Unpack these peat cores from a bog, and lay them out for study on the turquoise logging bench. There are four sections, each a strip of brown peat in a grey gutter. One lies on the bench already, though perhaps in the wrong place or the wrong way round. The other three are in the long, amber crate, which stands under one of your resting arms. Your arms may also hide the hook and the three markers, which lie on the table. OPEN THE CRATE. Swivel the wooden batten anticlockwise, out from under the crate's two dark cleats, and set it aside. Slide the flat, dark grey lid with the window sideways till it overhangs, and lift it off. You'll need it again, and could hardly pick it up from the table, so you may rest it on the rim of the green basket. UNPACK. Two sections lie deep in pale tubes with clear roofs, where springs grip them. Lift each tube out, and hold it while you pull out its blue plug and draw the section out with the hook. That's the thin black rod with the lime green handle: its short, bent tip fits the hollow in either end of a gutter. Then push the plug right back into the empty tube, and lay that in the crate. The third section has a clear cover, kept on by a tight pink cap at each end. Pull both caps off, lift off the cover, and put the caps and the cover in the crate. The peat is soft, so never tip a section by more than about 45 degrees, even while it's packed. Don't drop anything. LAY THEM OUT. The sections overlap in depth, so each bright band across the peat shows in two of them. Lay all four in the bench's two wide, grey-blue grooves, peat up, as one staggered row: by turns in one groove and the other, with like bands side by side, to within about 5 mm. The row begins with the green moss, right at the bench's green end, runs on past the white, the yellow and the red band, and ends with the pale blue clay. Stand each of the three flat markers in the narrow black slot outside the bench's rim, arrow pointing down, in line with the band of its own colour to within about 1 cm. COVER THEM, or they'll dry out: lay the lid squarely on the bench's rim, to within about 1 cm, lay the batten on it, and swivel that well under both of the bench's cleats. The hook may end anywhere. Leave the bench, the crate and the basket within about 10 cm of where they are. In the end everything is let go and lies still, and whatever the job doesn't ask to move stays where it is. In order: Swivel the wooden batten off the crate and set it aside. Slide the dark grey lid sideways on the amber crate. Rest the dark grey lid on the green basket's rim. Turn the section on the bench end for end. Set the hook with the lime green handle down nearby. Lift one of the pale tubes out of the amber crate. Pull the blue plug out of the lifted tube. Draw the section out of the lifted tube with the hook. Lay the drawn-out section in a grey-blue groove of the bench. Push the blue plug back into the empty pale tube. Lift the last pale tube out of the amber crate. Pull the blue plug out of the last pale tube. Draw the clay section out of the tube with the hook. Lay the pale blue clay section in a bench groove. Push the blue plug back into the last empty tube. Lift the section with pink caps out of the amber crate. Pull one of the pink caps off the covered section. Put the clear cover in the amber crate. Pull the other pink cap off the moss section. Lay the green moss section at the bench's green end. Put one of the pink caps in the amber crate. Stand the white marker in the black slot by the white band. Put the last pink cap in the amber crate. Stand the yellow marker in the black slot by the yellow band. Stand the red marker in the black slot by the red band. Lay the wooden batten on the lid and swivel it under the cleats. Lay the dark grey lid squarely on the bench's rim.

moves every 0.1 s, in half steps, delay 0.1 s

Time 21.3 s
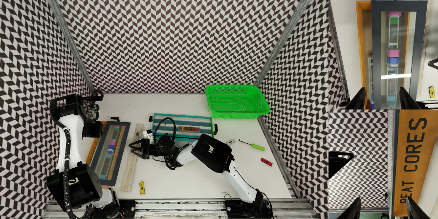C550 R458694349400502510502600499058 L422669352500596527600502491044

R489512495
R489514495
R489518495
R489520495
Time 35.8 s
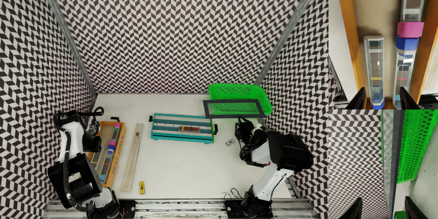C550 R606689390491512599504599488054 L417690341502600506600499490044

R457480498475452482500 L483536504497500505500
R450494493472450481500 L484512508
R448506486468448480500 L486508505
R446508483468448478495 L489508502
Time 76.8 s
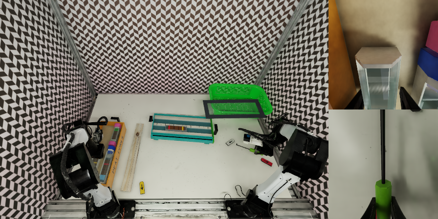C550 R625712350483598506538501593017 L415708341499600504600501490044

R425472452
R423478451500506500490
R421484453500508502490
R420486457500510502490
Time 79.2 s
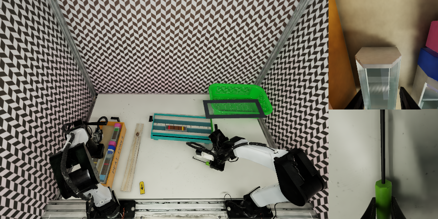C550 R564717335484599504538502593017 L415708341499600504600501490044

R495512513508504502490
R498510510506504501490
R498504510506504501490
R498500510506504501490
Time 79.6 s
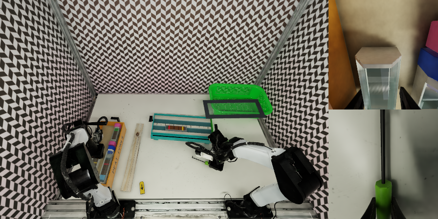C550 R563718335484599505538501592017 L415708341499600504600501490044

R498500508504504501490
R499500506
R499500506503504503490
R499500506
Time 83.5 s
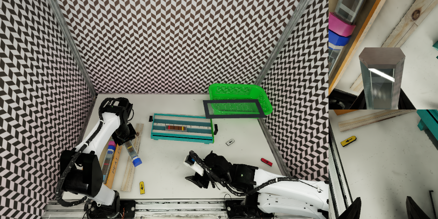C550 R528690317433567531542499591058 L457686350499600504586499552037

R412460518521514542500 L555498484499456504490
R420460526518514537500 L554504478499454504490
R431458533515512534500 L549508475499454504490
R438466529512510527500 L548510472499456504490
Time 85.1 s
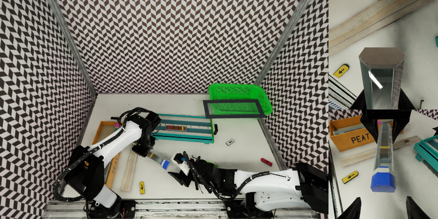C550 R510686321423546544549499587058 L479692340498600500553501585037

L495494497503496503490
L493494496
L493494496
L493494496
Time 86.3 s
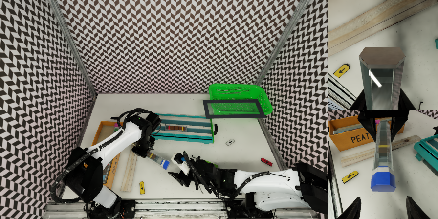C550 R510687321423547544549499587058 L479691339497600502551500586037

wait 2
R486502505
R477504509502502500500
R470506514
R474504513
R478500513
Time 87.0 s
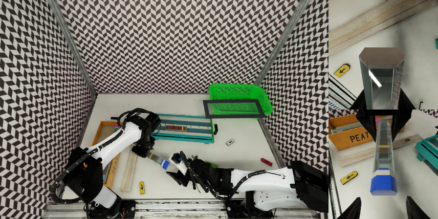C550 R508688322424548544549499587058 L479691339497600502551500586037

R480498514
R478500515
R478502515
R480502516
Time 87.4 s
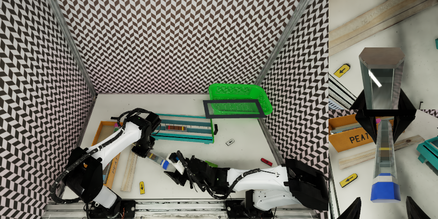C550 R505688323424548544549499587058 L479691339497600502551500586037

R484500515
R489498512
R492498508
R494498509
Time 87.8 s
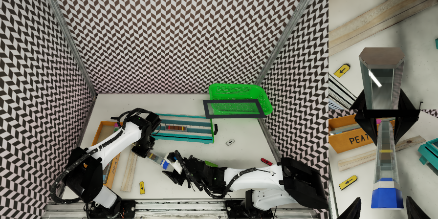C550 R503689323424547544549499587058 L479691339497600502551500586037

R494500509
R494500509
R495500505
R497498505
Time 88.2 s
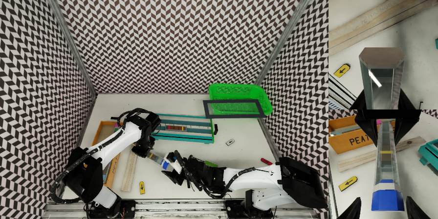C550 R503689324423547544549499587058 L479691339497600502551500586037

R499498504
hold
hold
hold
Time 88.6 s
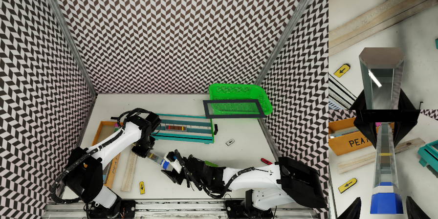C550 R502688324423546544550499587058 L479691339497600502551500586037

hold
R502502500500500498468
R502502500500500498468
R500502500500500498482
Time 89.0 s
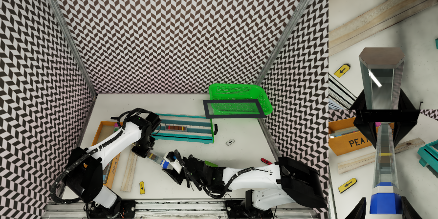C550 R503688324423546545550499587041 L479691339496600502551500586037

R500502498500498498489
R500502498500498498489
R500502498500500498489
R505510495499500496490 L494500507503498503490
R510516492497500493490 L489500510504498507490
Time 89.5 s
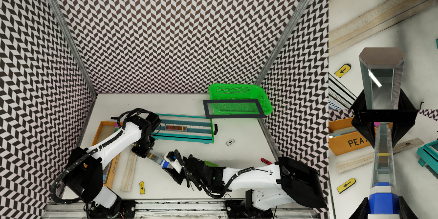C550 R503688325423546545550498587037 L479691339496600501552501586037

R519524488496498489490 L483500512506498510490
R526528486495498486490 L478498515507496512490
R528532486495500486490 L476498517507496512490
R533534483493500486490 L476498517509498514490
R535536483493500486490 L473498518509498514490
R539540480493500484490 L471498520510496517490
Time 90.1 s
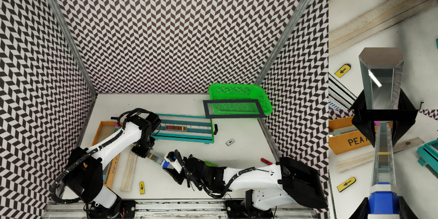C550 R503689324424547545550498587037 L478691339496600502552501586037

R540542479493500484490 L469498519510496517490
R540540479493500486490 L471498518509496514490
R529526482496500491490 L479498511506496512490
R520514486 L484500508504498507490
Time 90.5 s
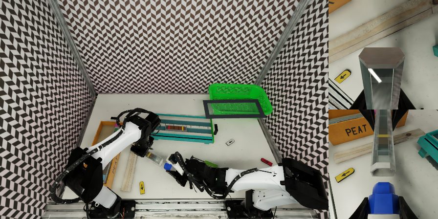C550 R507693323427552543549497587037 L476691341491599505551500586037

R515510489 L486500507503498507490
R514510491 L488500506503498505490
R512510491 L488500506
R512510491 L490500506
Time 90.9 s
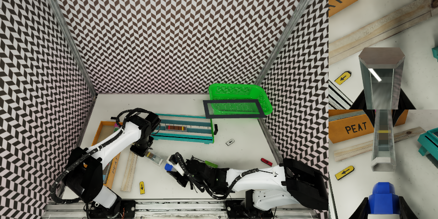C550 R508693322427553543549497587037 L475691341490599506551500586037

R512508493 L491500504
R507504497 L495500503
R504502501
hold
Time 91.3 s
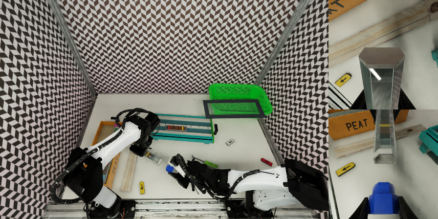C550 R509694321427554543548496587037 L474691341488599507550500586036

hold
hold
R499500485
R497498469
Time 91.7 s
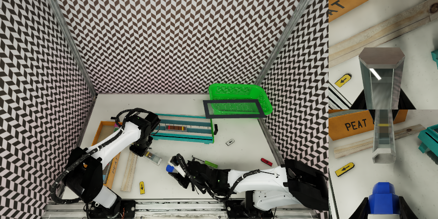C550 R509694321428554543549497587037 L474691342488599507550500586036

R495498443500500502490
R496496429499502504490
R500498449499504504490
R503500451501508504490
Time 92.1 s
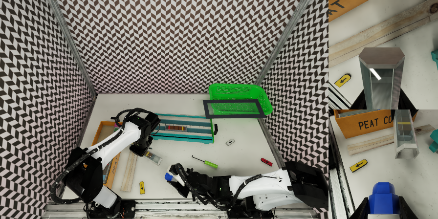C550 R507694308425553539545497589037 L474691342488599507550500587036

R502500447501510504490
R500502428501508504490
R500500455501510504490
R505508462501512502490
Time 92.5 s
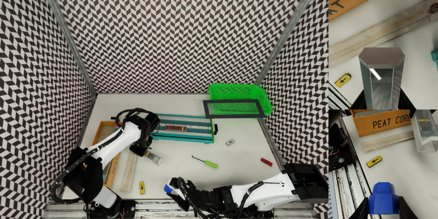C550 R507693298423551539544498590037 L474691342488599507550500587036

R506516456502512500490
R505522433502508500490
R510534441501508502490
R516542459503512507490
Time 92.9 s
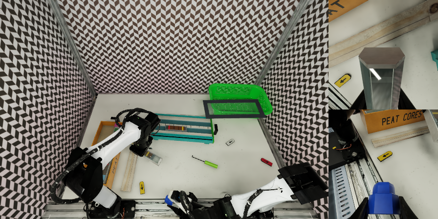C550 R508696287423550539544498590037 L474691342488599507550500587036

R520542511502514509490
R521540552502512511490
R516528574501510513490
R504516579501506513490
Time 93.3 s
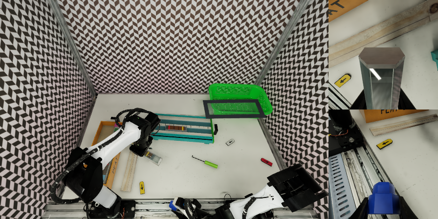C550 R513705287425550543548497588037 L474691342488599507550500587036

R498510571501496513490
R493506572502492511490
R490500545502490509490
R486498542502488509490
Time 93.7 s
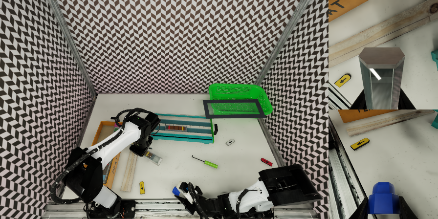C550 R517709302427549548554498584037 L474691342488599507550500587036

R487498548504486509490
R495506567503490505490
R496504552505488503490
R488500534505484505490
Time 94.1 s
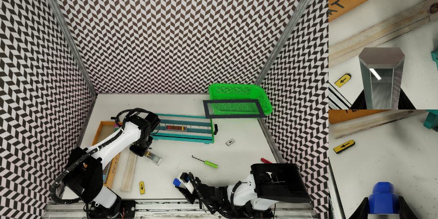C550 R518711312426548548554499584037 L474691342488599507550500587036

R488502526505484505490
R490508524503488505490
R493504523503490505490
R490500518505490505490
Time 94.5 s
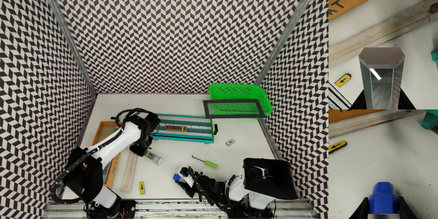C550 R518713317425548546552500585037 L474691342488599507550500587036

R491498514505492505490
R492504508505492503490
R491508504503494503490
R491510504503494503490
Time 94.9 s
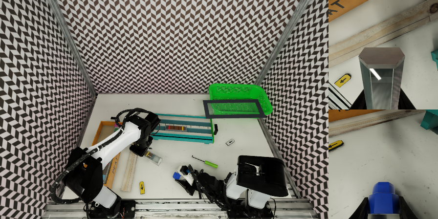C550 R518715319424547545551500586037 L474691342488599507550500587036

R493508504503496503490
R493504504503496505490
R495504505
R497504503
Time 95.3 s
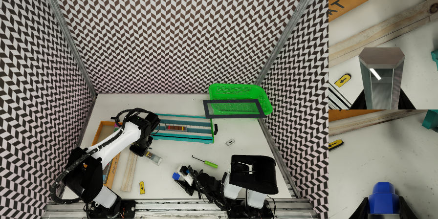C550 R517716319423546545550500586037 L474691342488599507550500587036

R499504504
R500504502
R500504502
hold
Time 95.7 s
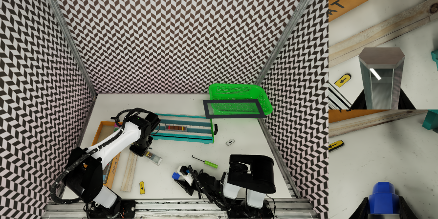C550 R517716320423545544550501587037 L474691342488599507550500587036

hold
hold
hold
hold
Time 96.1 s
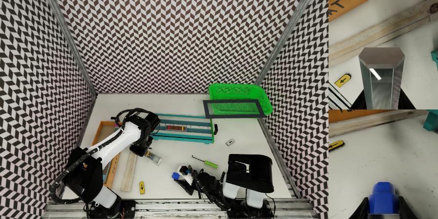C550 R517716320422545544549500587037 L474691342488599507550500587036

hold
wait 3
R500502500500500498518
R500502500500500498518
R500502500500500498513
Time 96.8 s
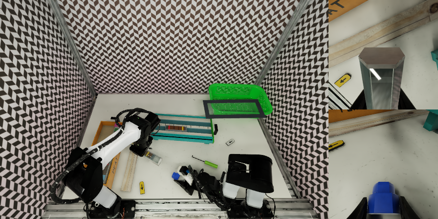C550 R517716320422545544549500587047 L474691342488599507550500587036

hold
hold
hold
R500492498
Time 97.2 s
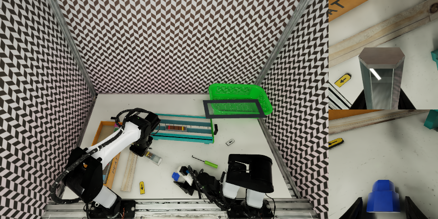C550 R517717320423546543549499587054 L474691342488599507550500587036

R505486497
R510476494
R514466491
R524460485
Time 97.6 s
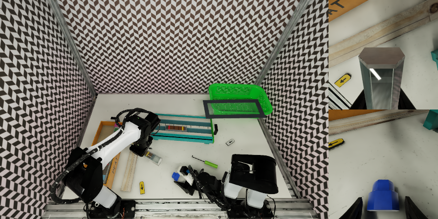C550 R518715319422546543549499587054 L474691342488599507550500587036

R533460483
R537468490497500493500
R539478499496500489500
R557484511492496482495
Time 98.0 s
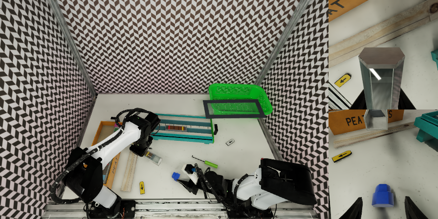C550 R521705319420541544549500587054 L474691342488599507550500587036

R575486522489494475495
R585490524488490473491
R581502515486486472494
R579518506483480469500
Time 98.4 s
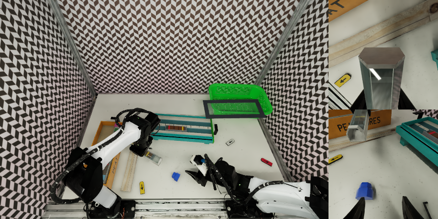C550 R532696326423543548552498585045 L474691342488599507550500587036

R554524488484480474500
R552518490484478480500
R552510496488476483500
R570504516491482486500
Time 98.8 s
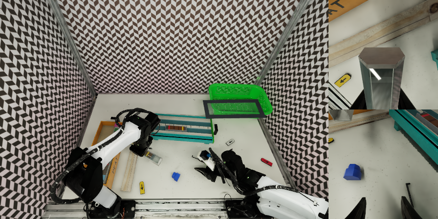C550 R543699330429556542550498587044 L474691342488599507550500587036

R542496504494480492500
R534506496496476493500
R530516495494474492500
R540518505496480493500
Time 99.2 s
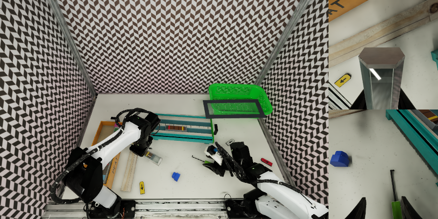C550 R554700334432562538548498588044 L474691342488599507550500587036

R531510507499482496500
R520502503502482499500
R508500500504484501500
R500502500503486503500
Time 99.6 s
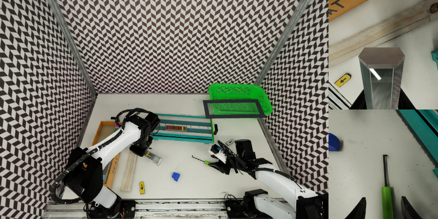C550 R561705336434567533545500590044 L474691342488599507550500587036

R497506497501490504500
R496504499503492505500
R498504501503494505500
R498506501503494505500
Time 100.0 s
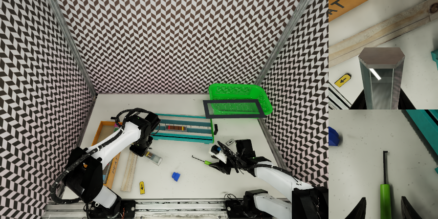C550 R562707336434568531541499591044 L474691342488599507550500587036

R498510500501496504500
R497506497501496504500
R495502495501496504500
R496498493501496504500
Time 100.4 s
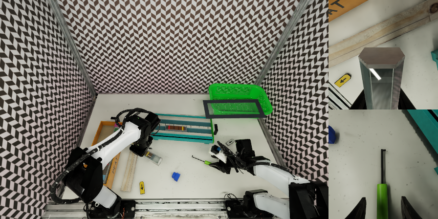C550 R562709337434568531541499591044 L474691342488599507550500587036

R496498493501496506500
R496498493499498506500
R494498490499498506500
R494500490
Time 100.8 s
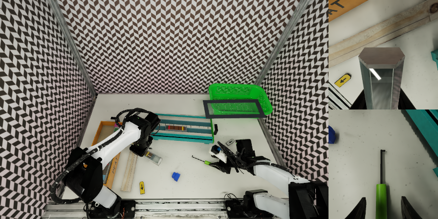C550 R562709337433568531540498592044 L474691342488599507550500587036

R496500493
R496496499
R498496501
hold
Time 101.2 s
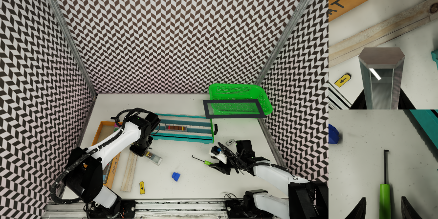C550 R562709336432567530539500592044 L474691342488599507550500587036

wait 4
R500512502
R499522504
R500532502
R500534502
